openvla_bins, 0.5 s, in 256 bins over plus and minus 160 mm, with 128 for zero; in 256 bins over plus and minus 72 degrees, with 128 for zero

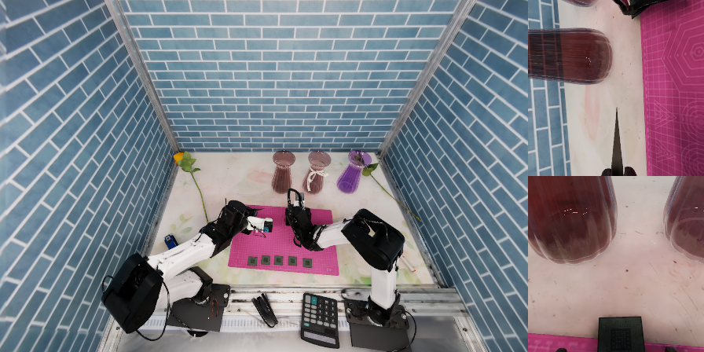R 140 144 974, -2 -39 92, 100 0 3, 55. L -38 144 869, 46 -21 86, -8 96 27, 6. Camera 887, 0 -64 -77

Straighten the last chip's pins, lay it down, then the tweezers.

130 128 145 127 129 129 152 128 128 128 128 128 128 0
